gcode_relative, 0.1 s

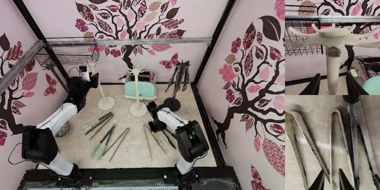R 260 -183 57, -1 -1 -100, 26 -96 0, 25. L 526 214 333, 98 -20 -5, -20 -98 0, 44. Camera -108 -95 883, 64 0 -77, -2 -100 -2

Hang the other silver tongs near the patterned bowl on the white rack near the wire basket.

T1 G91 G1 X0.0 Y0.0 Z0.0 A0.0 B0.0 C0.0 S26.0
T2 G91 G1 X-13.0 Y-0.9 Z-1.5 A0.8 B0.7 C-0.3 S13.4
